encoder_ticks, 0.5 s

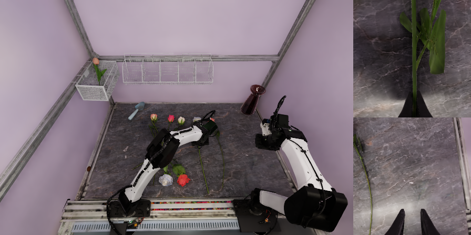R joints -13 66 58 -58 0 -3, 260 -362 173, 40 -8 -91, -18 -98 1, 24. L joints -51 134 106 -44 -15 -48, 368 -69 25, 38 -5 -92, -2 -100 5, 4. Camera -154 86 866, 66 -2 -75, -1 -100 1
1906,2798,2712,1390,2049,2014,24,1473,3575,3254,1546,1872,1505,4

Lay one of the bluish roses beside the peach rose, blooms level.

1906,2798,2712,1390,2049,2014,24,1469,3588,3250,1566,1889,1508,0
